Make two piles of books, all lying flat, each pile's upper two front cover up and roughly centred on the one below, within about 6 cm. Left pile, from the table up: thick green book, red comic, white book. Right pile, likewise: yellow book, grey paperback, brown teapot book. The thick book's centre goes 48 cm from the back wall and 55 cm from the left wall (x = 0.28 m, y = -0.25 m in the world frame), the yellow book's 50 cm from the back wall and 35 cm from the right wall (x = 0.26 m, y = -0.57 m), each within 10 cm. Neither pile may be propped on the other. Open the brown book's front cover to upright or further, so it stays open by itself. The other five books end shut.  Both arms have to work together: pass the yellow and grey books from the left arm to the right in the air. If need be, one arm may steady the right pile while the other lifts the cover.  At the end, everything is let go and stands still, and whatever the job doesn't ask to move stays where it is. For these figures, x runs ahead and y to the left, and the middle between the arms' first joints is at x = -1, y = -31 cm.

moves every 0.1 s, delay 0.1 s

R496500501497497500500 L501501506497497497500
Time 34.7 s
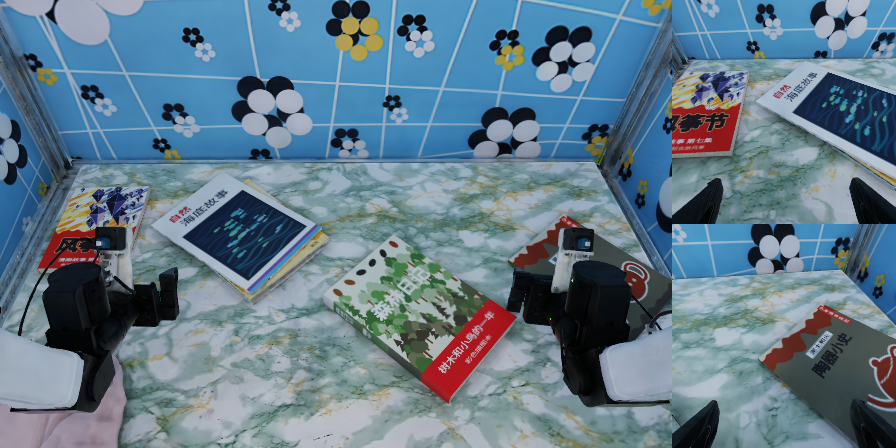C548 R583662372513541590599499486093 L427659372504538592600499496093

R492501502493493500500 L503502512494493495500
R487499504489489500495 L504502520490489491492
R482493507487485500495 L506504525486485489492
R480494506484482499494 L504510524482482487491
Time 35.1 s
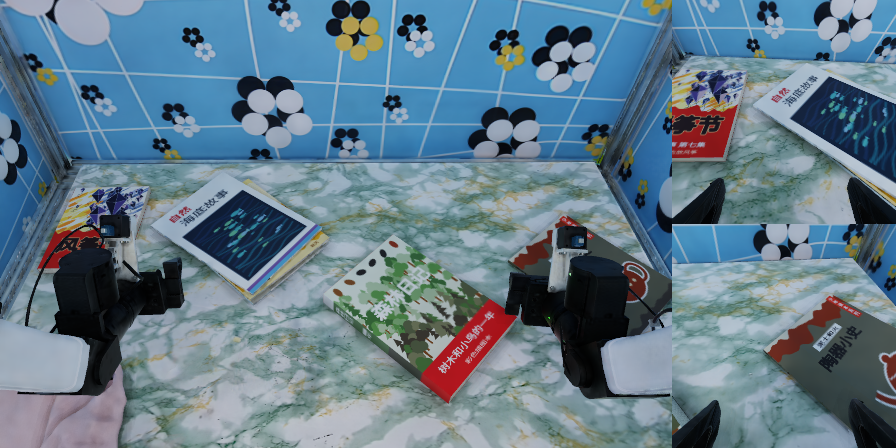C548 R581663373508548587600498492090 L429657376502541591600493501088

R479499501481481499500 L502516521480480487500
R478505497479480499495 L501520518478479487493
R477507494478480500500 L500521516477478487500
R477505494478479500495 L501519516477478487493
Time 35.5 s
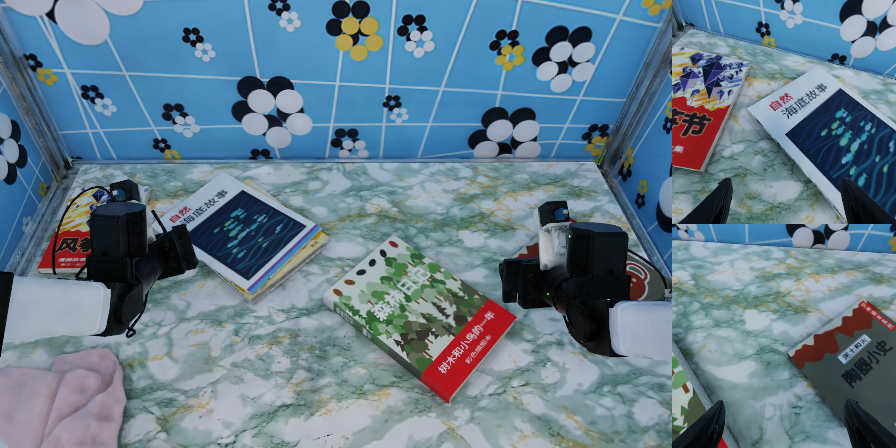C548 R575661376493563578599497511083 L431657388493556583596481521077

R477506494478479500500 L502518515478478487495
R477509493476479500494 L502519513477478487493
R477511490476479500500 L502520511477479487495
R476509489476479501495 L503519510477479487493
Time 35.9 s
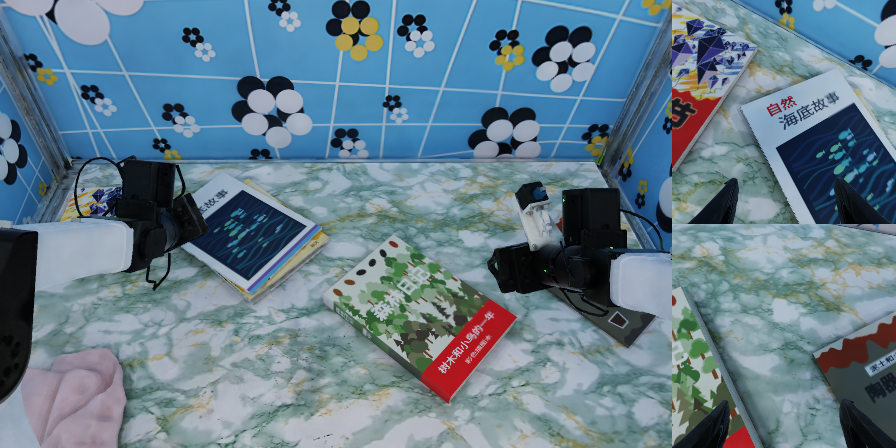C548 R570660378482574565596499527077 L433658396489568572588473539069

R476508488476479501500 L503517509477479488500
R475507488476479501495 L504518506478481489494
R474506487476479501500 L504520503478482490500
R474505485476479501494 L503528495481486493500
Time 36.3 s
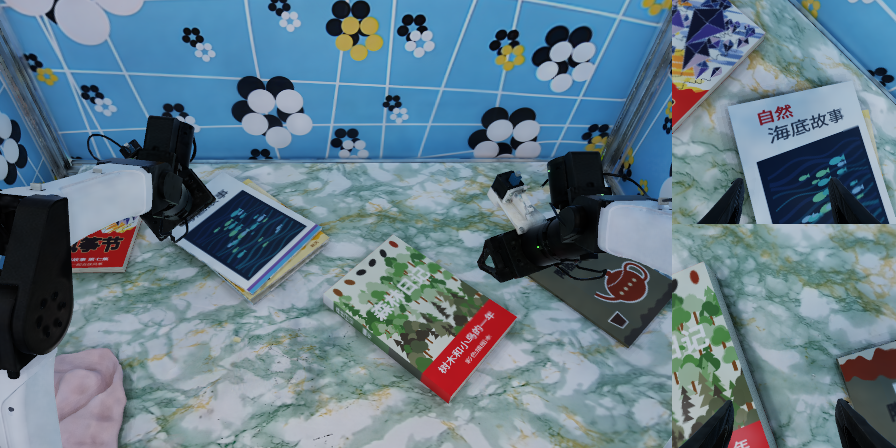C548 R564661380473586542589506545070 L435659406486581557573470561060

R475504484476479501500 L502535490484490495500
R475503484476479502495 L501531485488494497500
R475503483475479502500 L502521488491497498500
R477504481476480502495 L502511493495498499500
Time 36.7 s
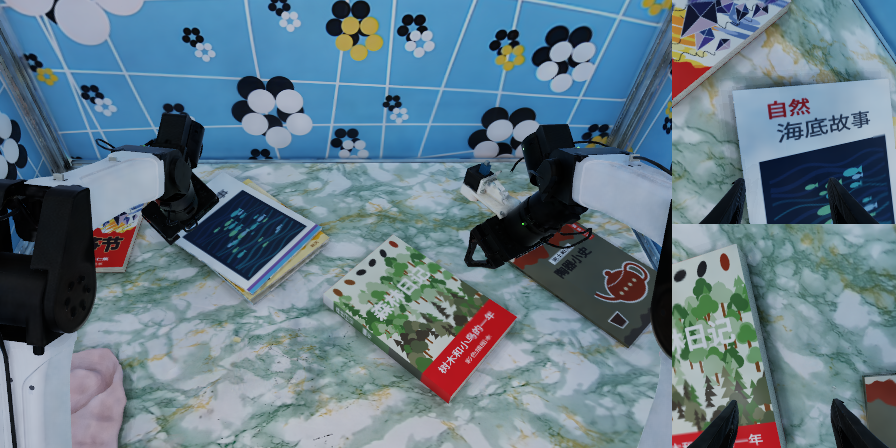C548 R558661382468592521580514559064 L435666405485587547567473569060

R479505478477482502500 L502507494496499499500
R485504476481486502500 L502507495496500499500
R489505477485490502500 L502507495496500500500
R492506480489493503500 L501506496497500500500
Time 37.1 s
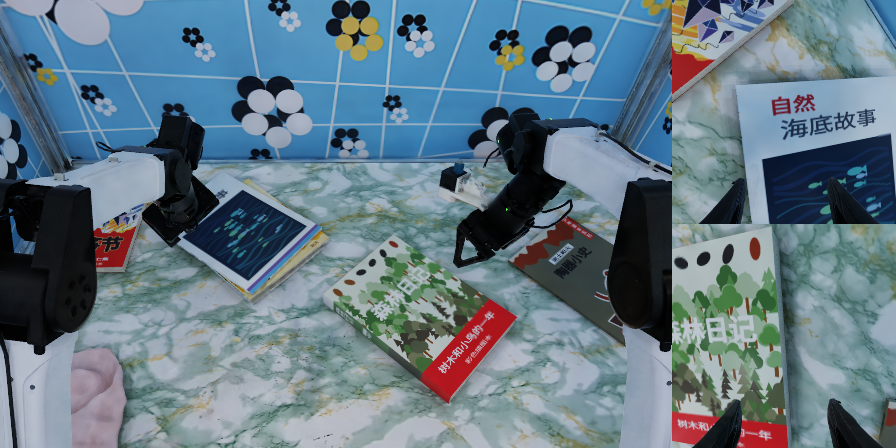C548 R554662381467594503571523566061 L435667404486588546566474570060

R493508485491495503500 L501504498
R492509489492496503500
R492509491493496503500
R492506492494497503500
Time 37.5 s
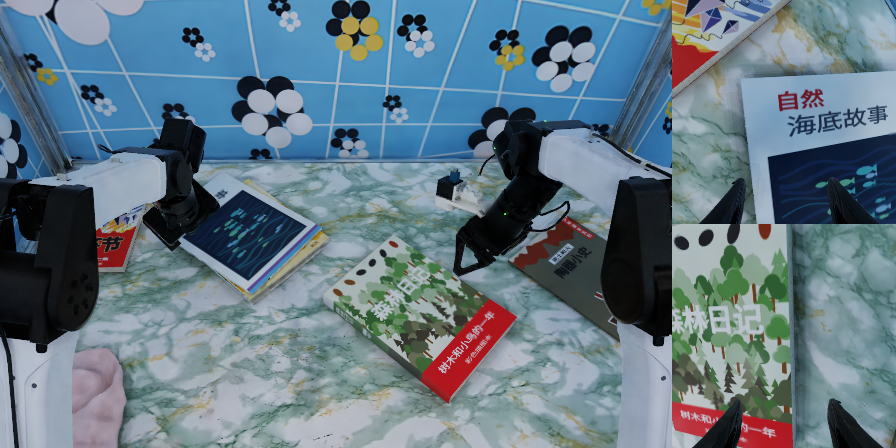C548 R554665379467594497569526567061 L435668404486589544566476571060

R492502492495497503500
R493499493496498503500
R493499493496498503500
R493499493496498503500
R493499493496498503500
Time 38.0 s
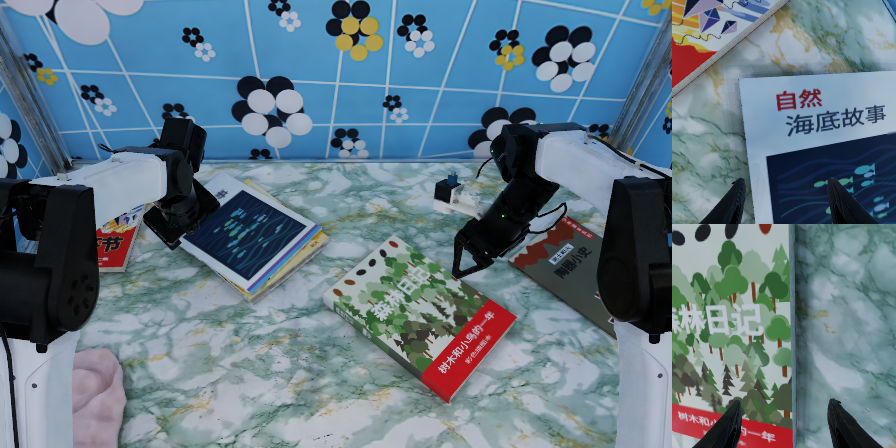C548 R553666379467594496569527568061 L435668404486589544566475571060

R494500493496498502500
R496501494497499502500
R499501496
hold
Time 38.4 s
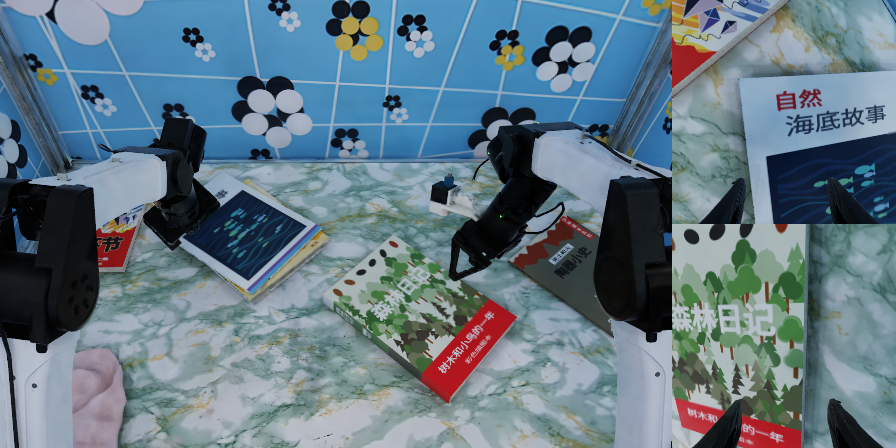C548 R551665377465593493567530568061 L435668404486589544566475571060

hold
hold
hold
R500511498
R498522496500501499500
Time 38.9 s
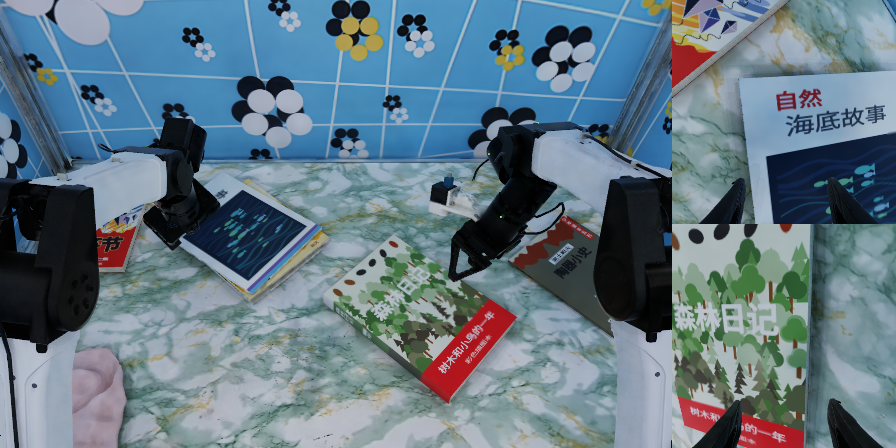C548 R551665377465593492567531568061 L435668404486589544566475571060

R498528496
R499527500
R502521505502501498500
R505517504501501496500
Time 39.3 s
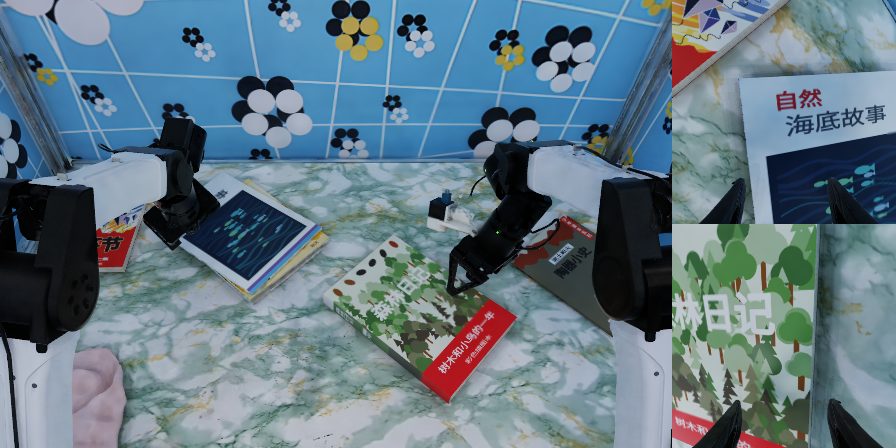C548 R551672375465593491567532567061 L435668404486589544566475571060

R502512499500501496500
R499509494499501497500
R495506485496501498500
R491504479494501498500
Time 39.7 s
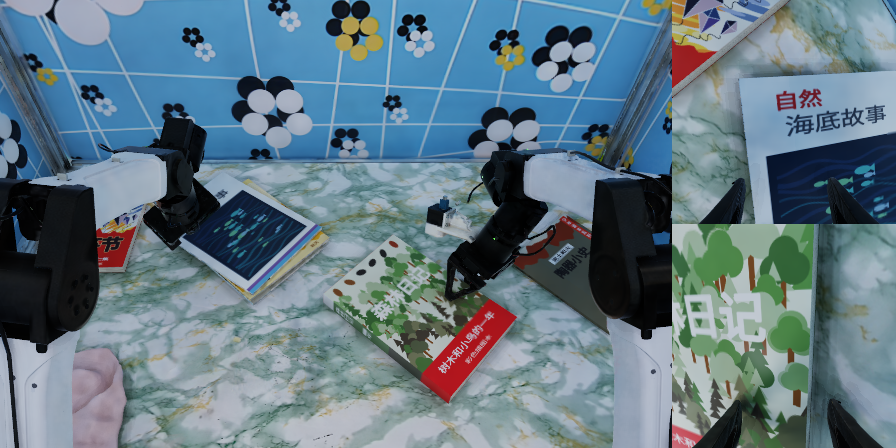C548 R551676374465593490566532567061 L435668404486589544566475571060

R487502467492503498500
R483502455490504498500
R486502458491504498500
R480502451490507498500
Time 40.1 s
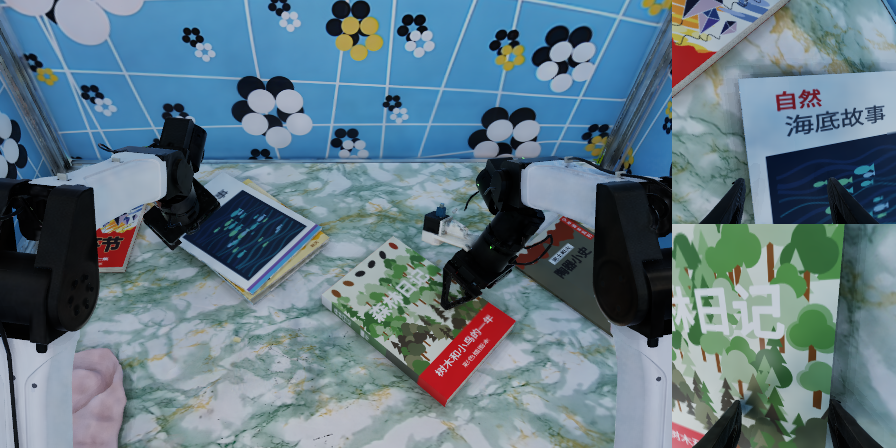C548 R548676368465593489568533565061 L435668404486588544566475571060

R476502448491510499495
R479502454491509499495
R475502454492509499500
R472501457494511500500
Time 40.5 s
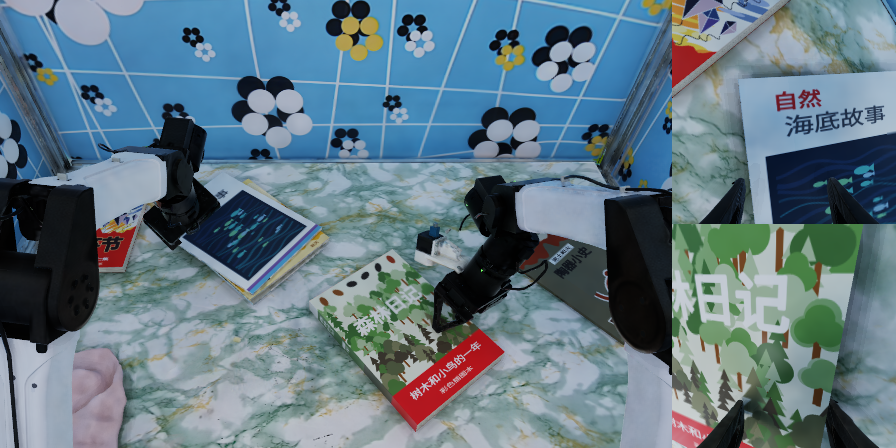C548 R543676358466593489573534559057 L435668404486588544566475571060

R478501463495510500500
R473501461495510500500
R470501463496512500500
R476501469497510501500
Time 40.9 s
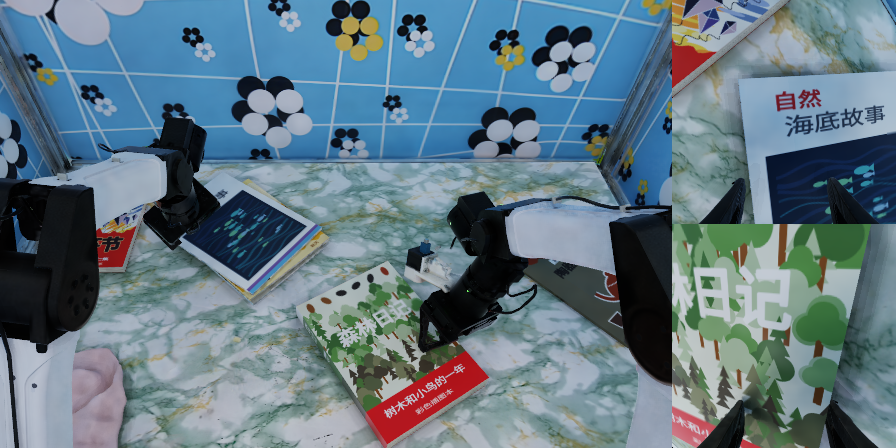C548 R537676349466594492579533552057 L435668404486588544566475571060

R472500467497510501500
R469500468498512501500
R475500473499510501500
R470499471499510502500
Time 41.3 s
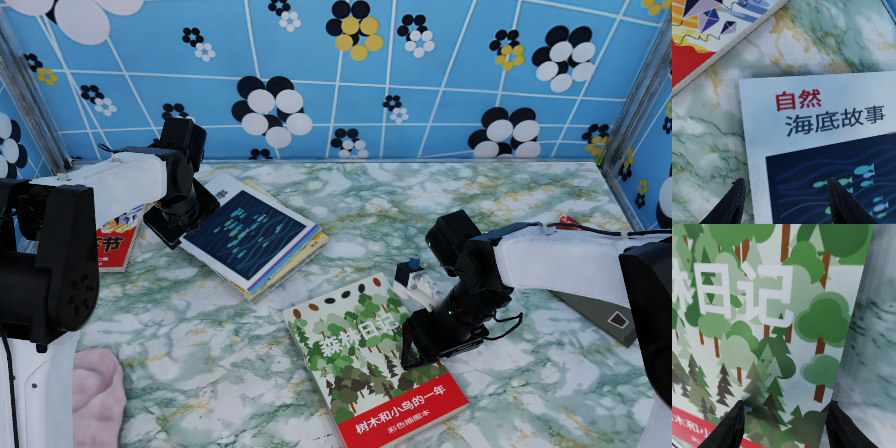C548 R530676341466594495583533546057 L435668404486588544566475571060

R467499473499512502500
R473499478500510502500
R468498477500511503500
R466498479501512503500
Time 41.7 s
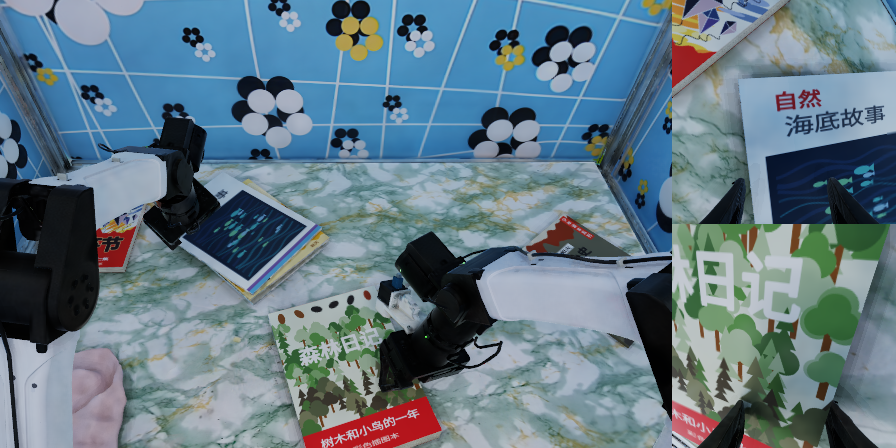C548 R523676334466594497586532540057 L435668404486588544566475571060

R471497482501511503500
R469497483501510504500
R472497487501510504500
R472497488502510504500
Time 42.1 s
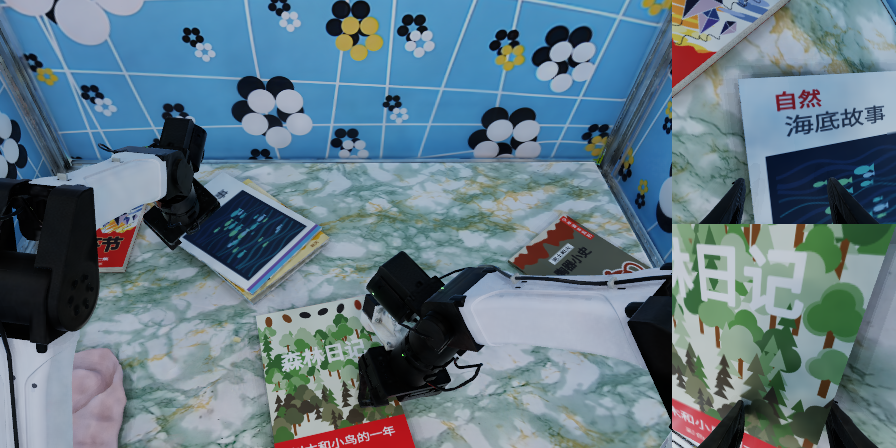C548 R515676327467594500590531531057 L435668404486588544566475571060

R472496489502509504500
R475496492503508504500
R478496495503507504500
R480496497503505504500
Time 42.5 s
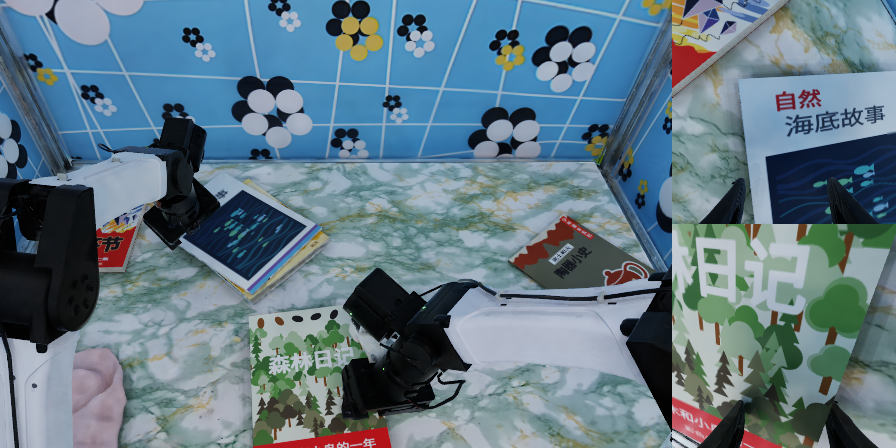C548 R510675323468595502592530525057 L435668404486588544566475571060

R480496498503504505500
R480496498503504505500
R481496499503503505500
R484496502503503505500
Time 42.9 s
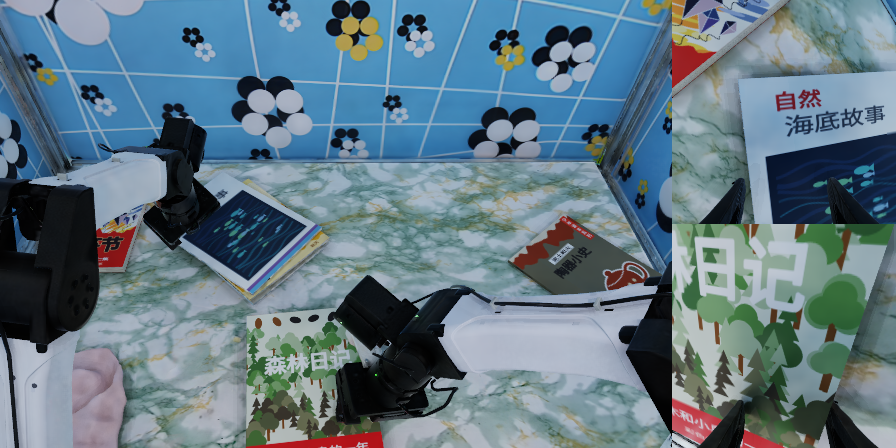C548 R508675322469595504593529522057 L435668404486588544566475571060

R486496505504502504500
R487496506504502505500
R487496506504501505500
R487496506504501505500
R487496506504501505500
R487496506504501505500
R487496505504501505500
R487496505504501505500
R487496506504501505500
R492489513507503503500 L502512497
R498482521510505501500 L504524494
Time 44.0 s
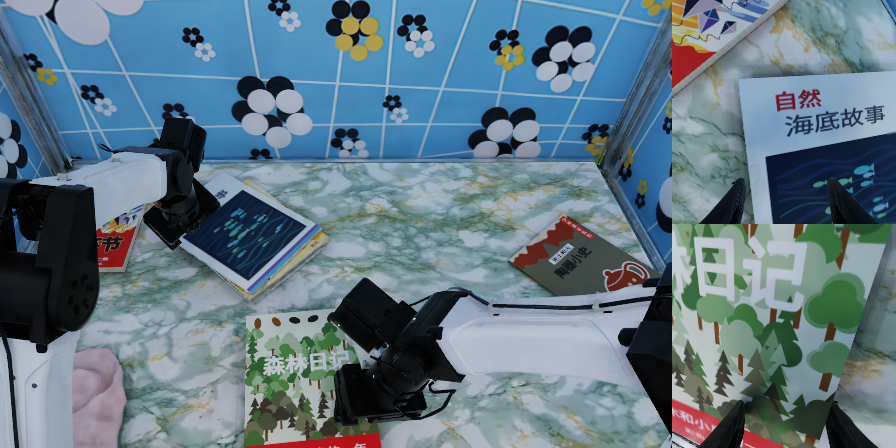C548 R508675322469595504593529521057 L435668404486588545566475570060

R498469521510505501500 L503530493
R498455519510505502500 L502533492
R499452516509504503500 L499532486494500501500
R500454514508504503500 L497533478489500502500
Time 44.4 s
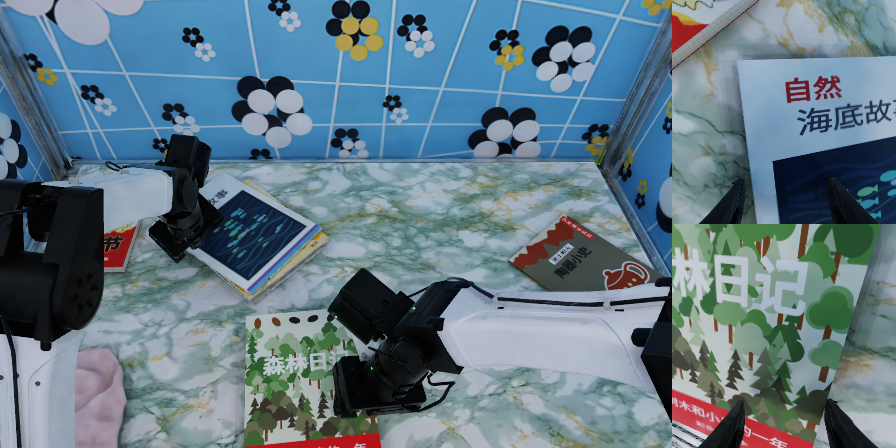C548 R507668323469595506593529521057 L436676402486589544567476570060

R501465512507503502500 L497531474487500502500
R504479510505504500500 L501530478488501501500
R505487509505503500500 L505528483490501500500
R503489510506503501500 L513525490492502498500
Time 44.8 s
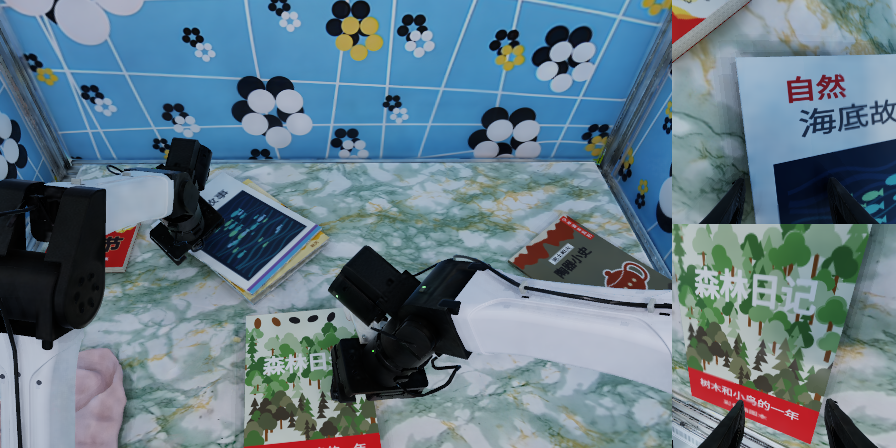C548 R507663324469595507593529521057 L436676402486589544567475570060

R501488512507503502500 L521523496493503496500
R500487512507503502500 L533522499495507496500
R500487512507503502500 L542521500496509496500
R500488511506503502500 L537522496495509496500
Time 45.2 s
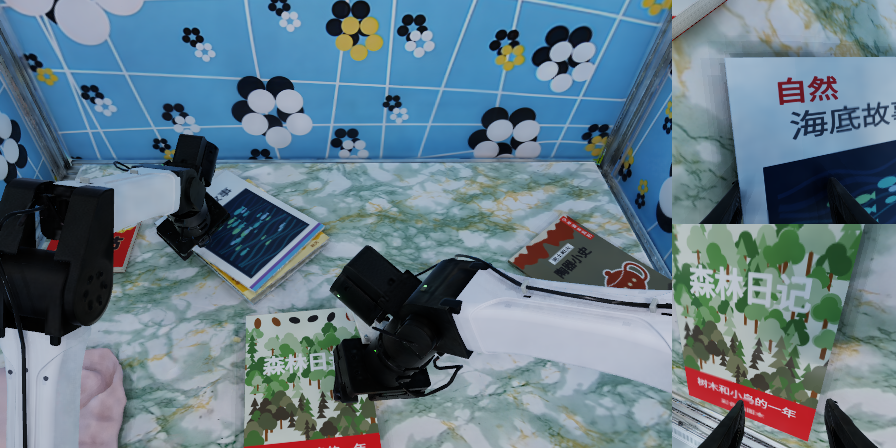C548 R508662324469595508593529521057 L439676406487588546567474570060

R499492509505502502500 L545522498496511497500
R498495506503502501500 L553523499496513499500
R497498504 L561524501497515500495
R497499502 L566525501497517500495
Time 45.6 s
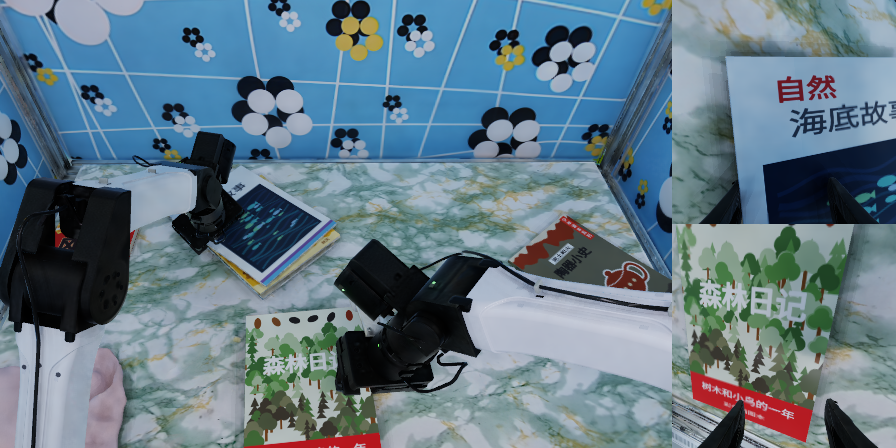C548 R508660326468594513594529521057 L447676411487586550571473565059

R498500501 L566526498496517501500
L564528495496517502500
L563529493496517502500
L562531490495518503500
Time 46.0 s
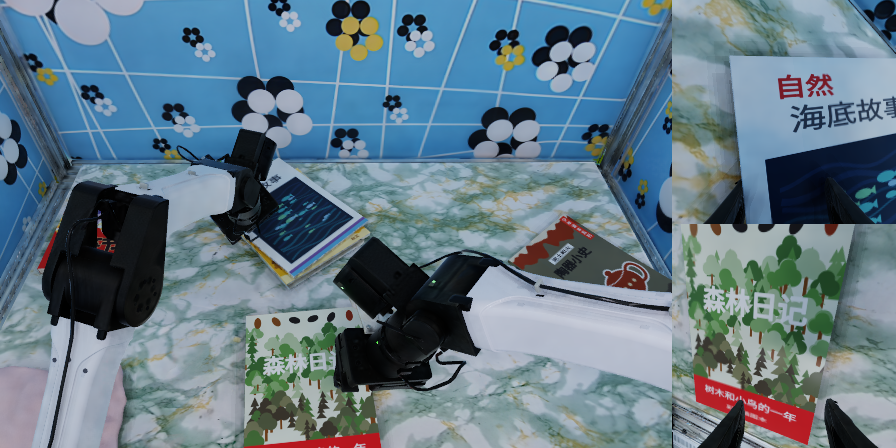C548 R508660327468594513593529520057 L460676416489583555577471557057

L563532488495518503500
L565533486495519503500
L565535483494519503500
L566536482494520504500
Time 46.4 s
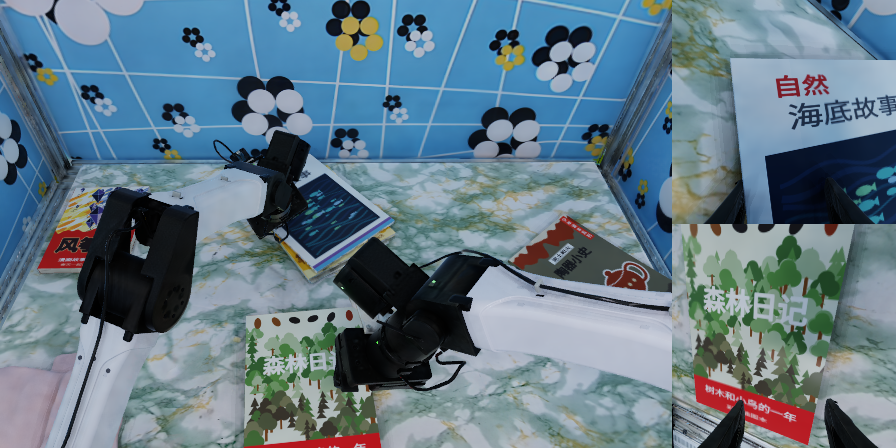C548 R508659327468594513593529520057 L475676421492578562583471547056

L567537480494520504500
L566539477494520504500
L563540474493519504500
L559542472492519505500
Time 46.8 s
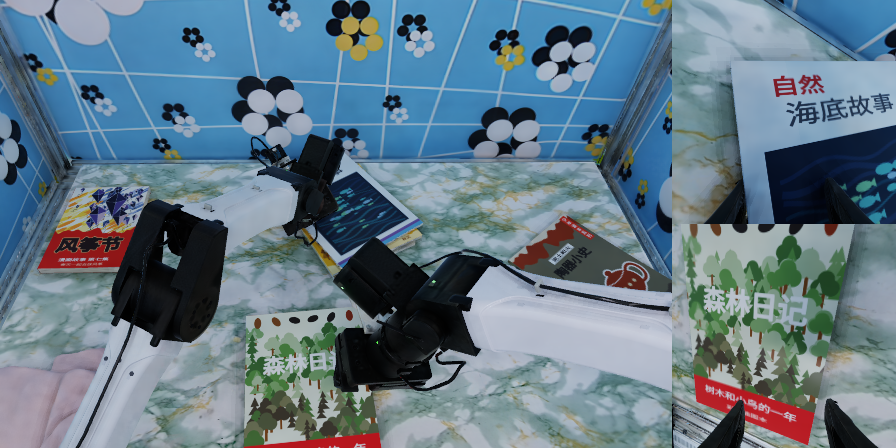C548 R508659327468594513593529520057 L489676423495574568588471537056

L553542471491518505500
L547543470490517504500
L541544469489516504500
L537544469489515505500
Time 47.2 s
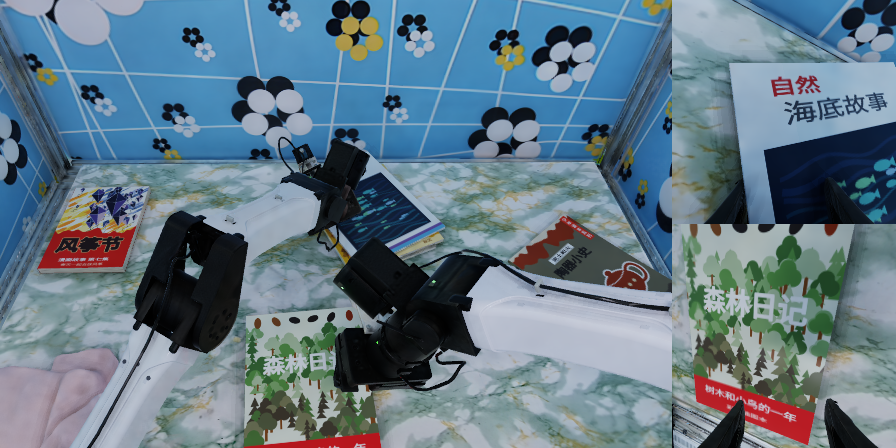C548 R508659327468594513593529520057 L497676424498571571591471531056

L534545469488514504500
L529542470488513504500
L525540471488512504500
L522538473489511504500
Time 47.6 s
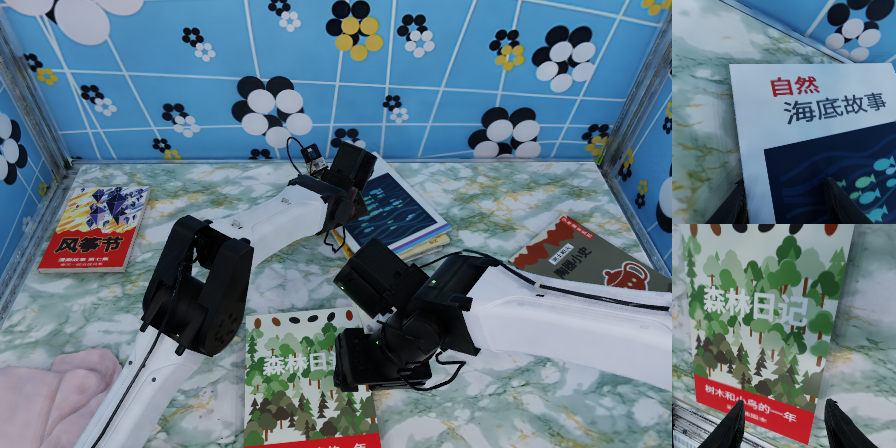C548 R508659327468594513593529520057 L499676424499570572591472529056

L521536474490510504500
L520534475490510504500
L520535475490510504500
L520535475490510504500
L520535475490510504500
L520535475490510504500
L520535475490510504500
L520535475490510504500
L520535475490510504500
L520535475490510504500
L514524481492508504500
L508514486495505504500
L502504491498503505500
L496494495500501505500
R498500514498500504500 L496481495500501505500
R496500528497501507500 L496468494499502504500
R495499541496501510492 L496463494499502504500
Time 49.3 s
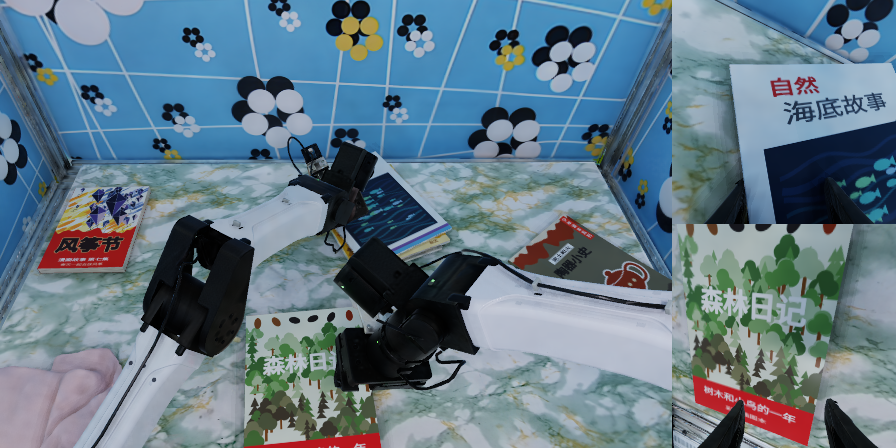C548 R508661330468594511594530517057 L499675424498570571592473529056

R490495547497500513492 L496459494500501503500
R487492546497498515495 L497455497
R488492531499497513500 L498457498
R488492530499496513492 L490460500
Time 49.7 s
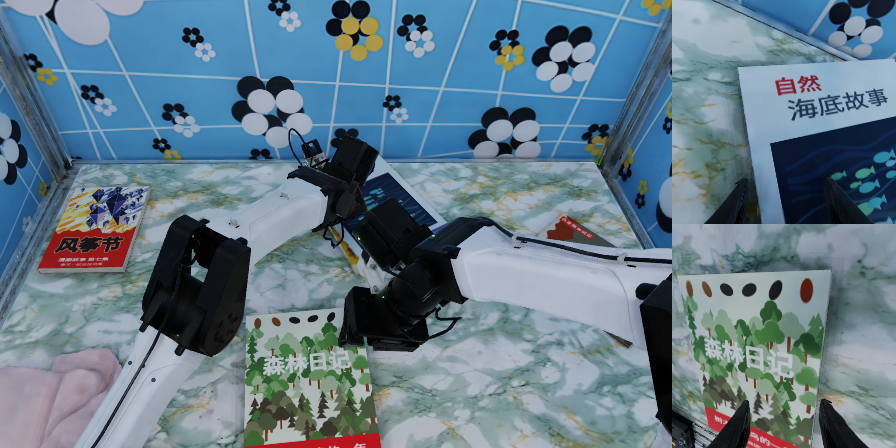C548 R508662345459591509591540510049 L498672422497572569593477529056

R489493532498497513492 L481465501503500500500
R487493542497497514500 L473469501
R492494534498498512500 L478471504503500499500
R492494531498498512493 L469473506503500499500
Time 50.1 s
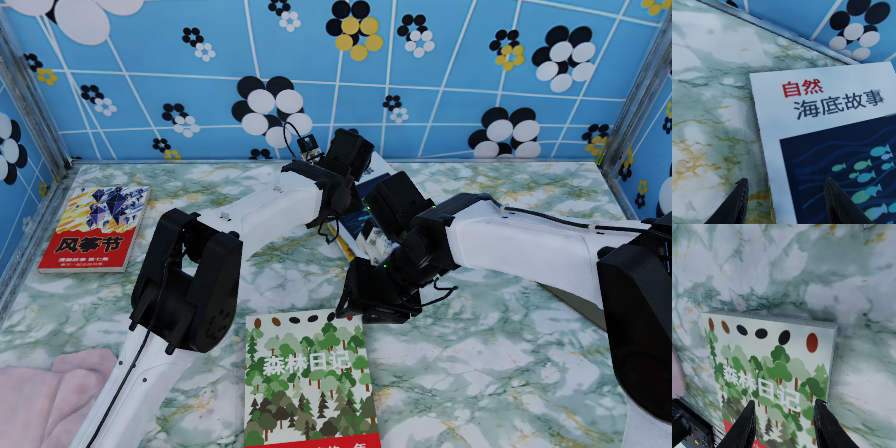C548 R506662357450586506586550507041 L494670420496573568593479529056

R491493531497497513493 L463474507503500498500
R489492540496498514500 L457475504
R493494530497498511500 L467472506504500498500
R496496528496498511492 L467470507505501497500
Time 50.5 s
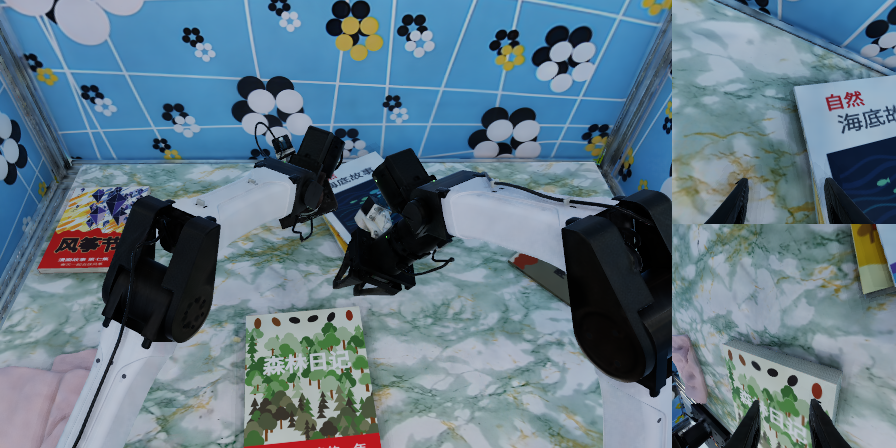C548 R504662367442581505581558505035 L483670420494575566593480531056

R494495527495498512492 L467471506504501497500
R491495536495498514495 L460475502503502498500
R494496525495498511500 L469474504504501498500
R497497518495498509495 L465474505504501499500
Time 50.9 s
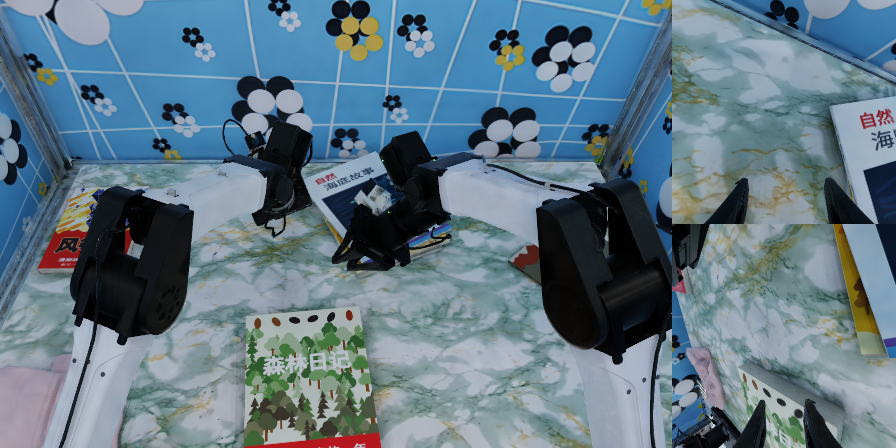C548 R503663381433574503574567501026 L470669421494576564592480533056

R497495514495497508500 L465474505504502498500
R495495519496498509500 L460476502503502499500
R496497513497498508500 L468476502503501499500
R499499504497498505500 L466475503504501499500
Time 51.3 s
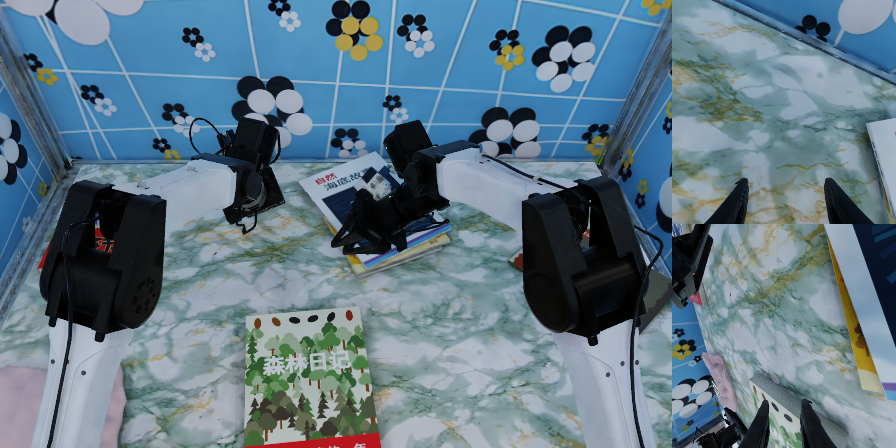C548 R502662387429570501570571499022 L459668421494577563592480534056

R500498497497498503500 L465476502503502499500
R497495497499497503500 L459478501503502499500
R497496498500497503500 L468477502503502499500
R497496498500498503500 L465477502503501499500
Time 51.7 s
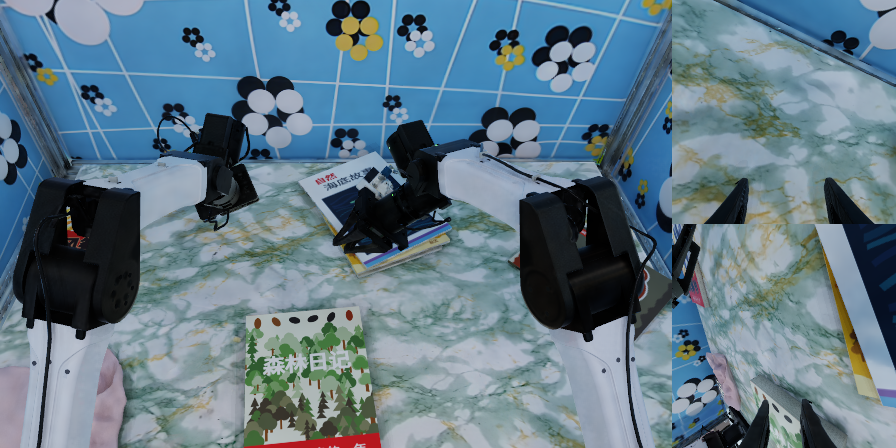C548 R502662387428569500569572498022 L447668421494578562591480535056

R498498499 L466477502503502499500
L460478500503502499500
L469478500503502500500
L465478500503502500500
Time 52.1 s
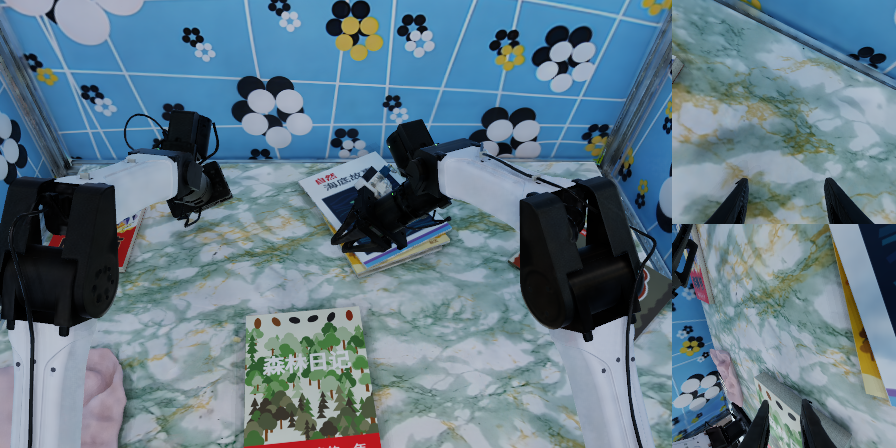C548 R501662386426568499568574499022 L436668422494579561591479536056

L465478500503502500500
L460478500502502500500
L468478499502502500500
L466478499
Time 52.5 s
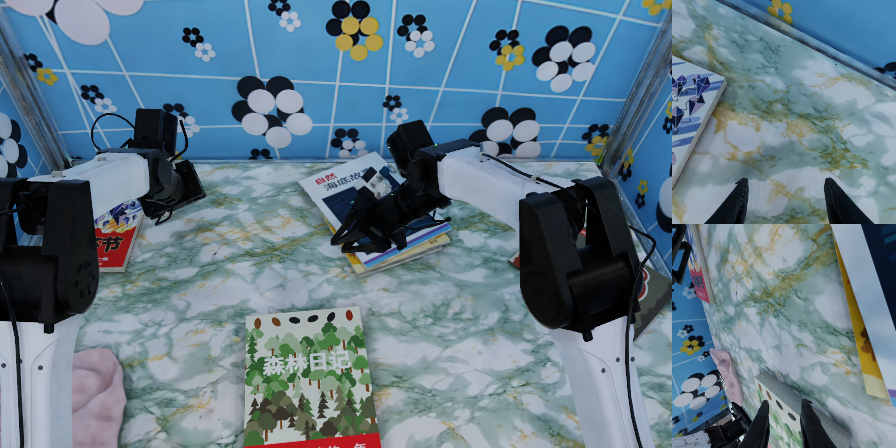C548 R501662386426568498568574499022 L424668422493580560591480537056

L465477500502502500500
L461476501502502500500
L468476502503502500500
L466479501
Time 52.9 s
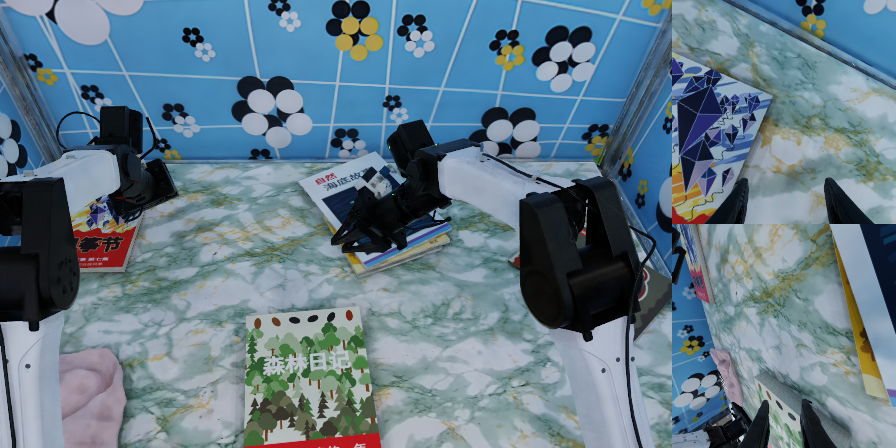C548 R502662386426568498568574499022 L414666422493580560590480538056

L466485500501503500500
L462486500500503500500
L469488501
L467497499498501500500
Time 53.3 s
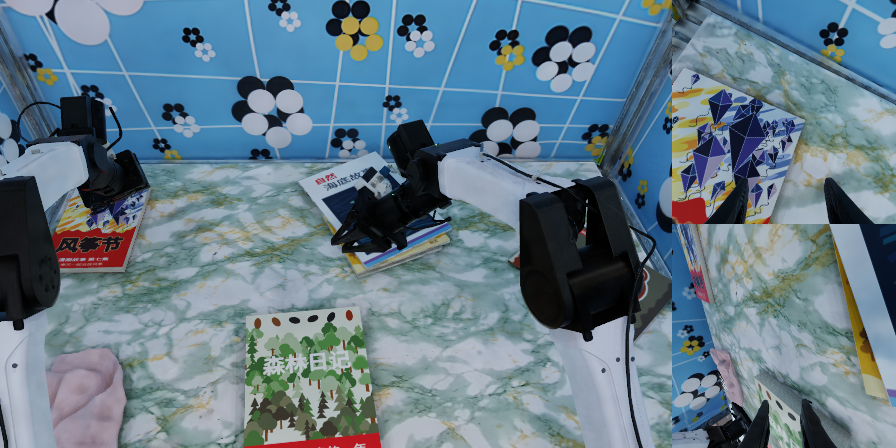C548 R502662386426568498568574499022 L401660423492578562590479538056

L467505497496502500500
L461507497495502500500
L469504496496502500500
L468504495497502500500
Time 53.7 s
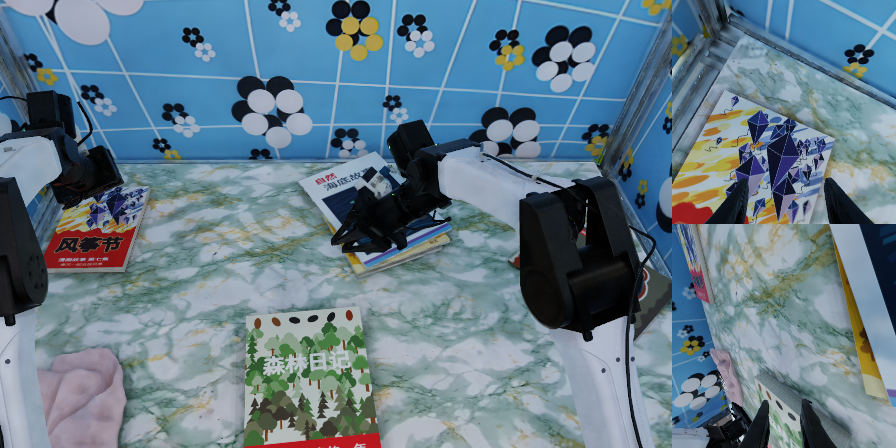C548 R502662386426568498568574499022 L389661423491580560590480539056

L473505495497503499500
L475506498498503499500
L476507497498502499500
L481507496498502499500
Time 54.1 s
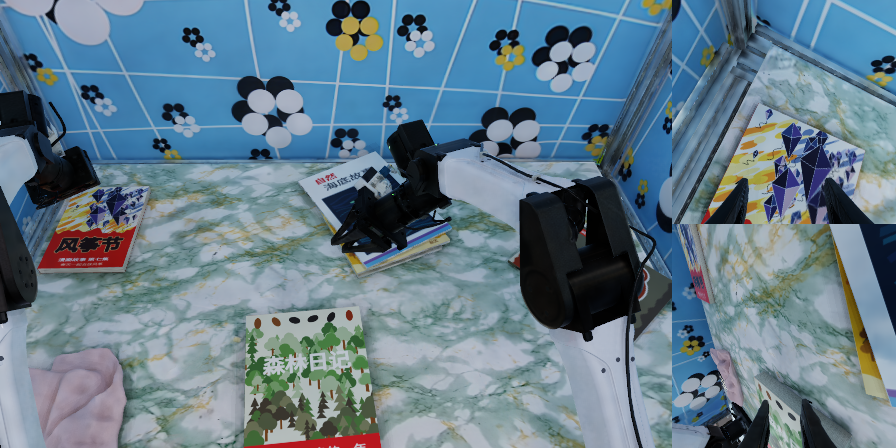C548 R502662386426568498568574499022 L381663423492580559590481539056

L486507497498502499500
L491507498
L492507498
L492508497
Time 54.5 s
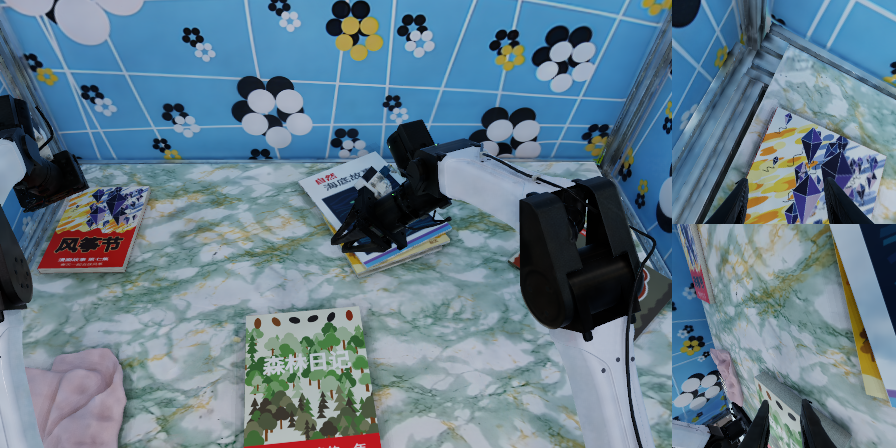C548 R501662387426568499568574499022 L378664422492581558590481539056

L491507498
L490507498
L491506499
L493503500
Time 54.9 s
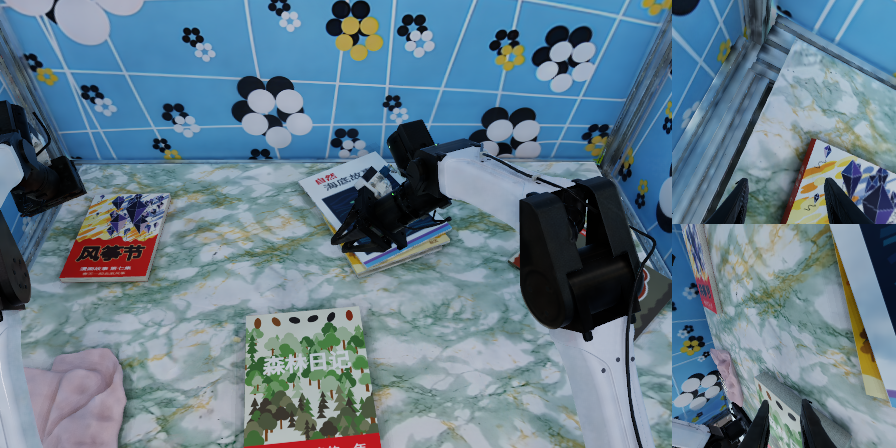C548 R501662387426568499568574499022 L376667421493582557590481539056

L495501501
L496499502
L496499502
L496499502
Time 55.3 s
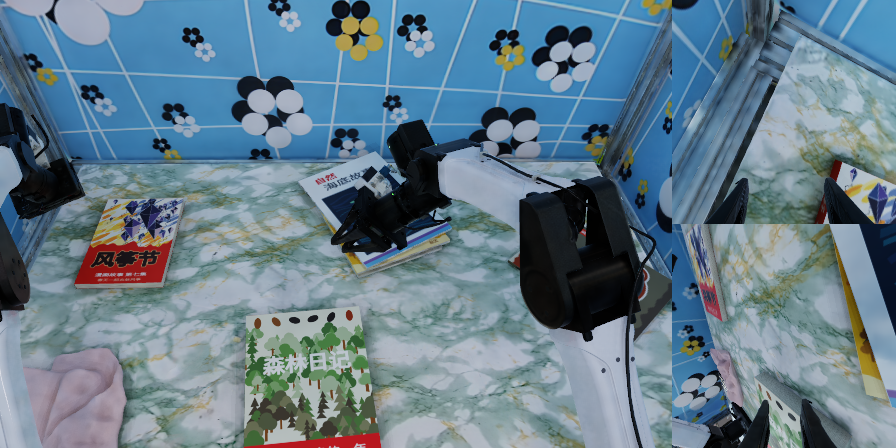C548 R501662387426568499568574499022 L376668421493582556590481539056

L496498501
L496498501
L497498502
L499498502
